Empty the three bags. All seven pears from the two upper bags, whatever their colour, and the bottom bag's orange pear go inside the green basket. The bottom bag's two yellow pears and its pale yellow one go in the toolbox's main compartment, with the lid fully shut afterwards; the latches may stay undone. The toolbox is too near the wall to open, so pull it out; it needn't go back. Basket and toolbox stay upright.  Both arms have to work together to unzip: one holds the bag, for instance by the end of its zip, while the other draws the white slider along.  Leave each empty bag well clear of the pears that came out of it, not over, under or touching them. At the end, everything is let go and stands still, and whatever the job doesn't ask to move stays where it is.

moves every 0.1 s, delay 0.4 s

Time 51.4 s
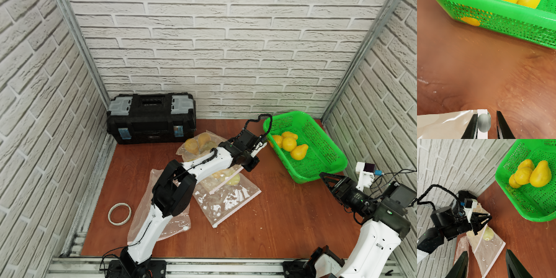C552 R594664335457533584560580500044 L548706379549578538562500421019

L497465498
L496474496
L496480496
L496481497
L497480498
L498480499
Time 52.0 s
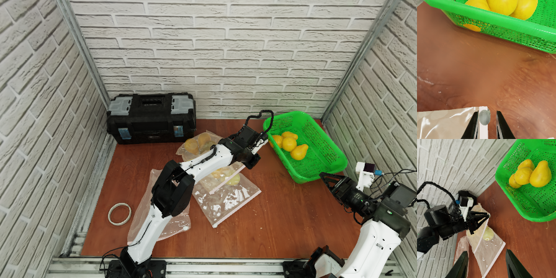C552 R595664335457533584560580500044 L549701379549578538562500421019

L500484499
L500491500
hold
L500504500
L501504500
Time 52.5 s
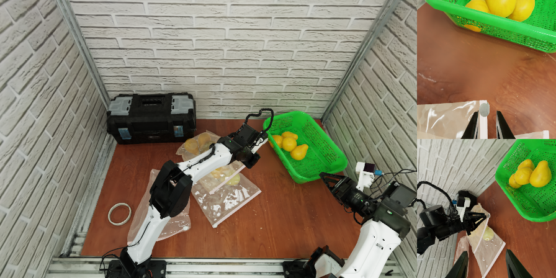C552 R595664335457533584560580500044 L548698378549578538562500421019

L500504500
L500504500
L500504501
L501503500
L501504500
L501503500
L500503501
L501513503
L501520504499500501500
L502526505
L502531504
L502530503
L500530501498500502500
L500528501
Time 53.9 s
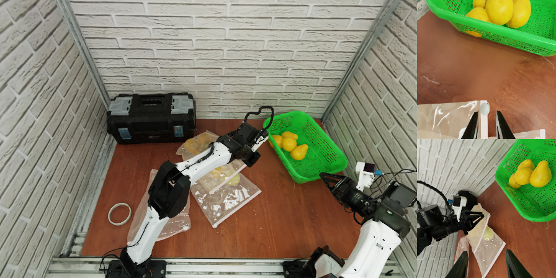C552 R595664335457533584560580500044 L548695378551577540562500421019

L499528500
L499529500
L499530500498500502500
L499530500498500502500
L499527500498500502500
